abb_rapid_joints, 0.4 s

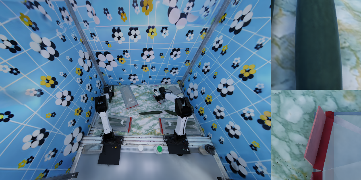R joints 11 115 76 -24 -9 -16, 457 -191 39, 42 23 -88, 48 -88 0, 7. L joints 15 132 89 -3 8 8, 571 423 14, 68 2 -73, 3 -100 0, 35. Camera -135 45 915, 65 3 -76, 1 -100 -4
T_ROB_R: MoveAbsJ [11.5,114.7,75.9,-24.2,-8.6,-16.2], vmax, fine, tool0;
T_ROB_R: g_MoveTo 7.2;
T_ROB_L: MoveAbsJ [14.6,132.3,89.1,-2.8,8.1,8.2], vmax, fine, tool0;
T_ROB_L: g_MoveTo 34.7;

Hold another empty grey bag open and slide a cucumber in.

T_ROB_R: MoveAbsJ [11.5,114.7,75.9,-24.1,-8.5,-16.0], vmax, fine, tool0;
T_ROB_R: g_MoveTo 0.0;
T_ROB_L: MoveAbsJ [14.6,132.6,89.2,-3.1,8.0,8.3], vmax, fine, tool0;
T_ROB_L: g_MoveTo 31.0;
